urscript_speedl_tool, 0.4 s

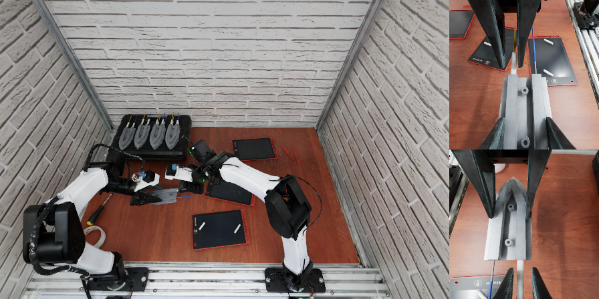R -156 747 416, -70 71 -5, -7 1 100, 17. L -241 756 392, 81 58 5, 7 -1 -100, 42. Camera 910, 1 78 63, 100 -1 0

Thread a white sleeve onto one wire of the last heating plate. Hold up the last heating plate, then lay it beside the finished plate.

speedl(in_tool([-0.006, -0.003, -0.087, -0.06, -0.02, 0.07]), a=5) # right
rq_move(208) # right
speedl(in_tool([0.001, 0.000, 0.000, 0.00, 0.01, 0.00]), a=5) # left
rq_move(255) # left
